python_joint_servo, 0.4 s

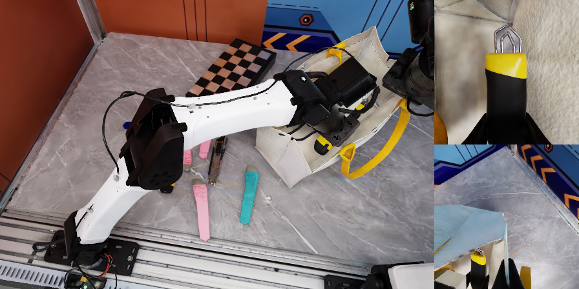R joints 13 82 91 -70 24 42, 332 -299 282, 54 -30 -78, -55 -83 -6, 4. L joints -59 132 125 -42 -6 -13, 325 -204 155, 43 -50 -75, -71 -70 5, 39. Camera -120 3 687, 55 9 -83, 16 -99 0
right.servo_j([0.230, 1.424, 1.590, -1.224, 0.421, 0.726])
right.gripper.move(0.004)
left.servo_j([-1.028, 2.312, 2.186, -0.731, -0.102, -0.224])
left.gripper.move(0.039)

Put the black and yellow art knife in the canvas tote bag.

right.servo_j([0.229, 1.424, 1.591, -1.225, 0.417, 0.723])
right.gripper.move(0.000)
left.servo_j([-1.035, 2.404, 2.236, -0.591, -0.134, -0.180])
left.gripper.move(0.000)
